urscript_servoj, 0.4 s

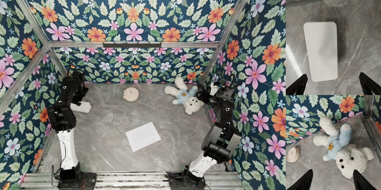R joints -29 100 80 -25 -36 6, 453 -447 209, 77 23 -59, -11 -87 -48, 71. L joints 6 138 132 -73 -11 -70, 503 389 105, 15 21 -97, 97 -23 10, 92. Camera -99 -50 935, 61 -1 -79, -1 -100 1
servoj([-0.5068, 1.7482, 1.3919, -0.4371, -0.6276, 0.0973]) # right
rq_move(58) # right
servoj([0.0986, 2.4088, 2.3001, -1.2809, -0.1850, -1.2263]) # left
rq_move(2) # left

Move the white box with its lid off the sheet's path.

rq_move(57) # right
servoj([0.1076, 2.4022, 2.2853, -1.3058, -0.2118, -1.2286]) # left
rq_move(0) # left
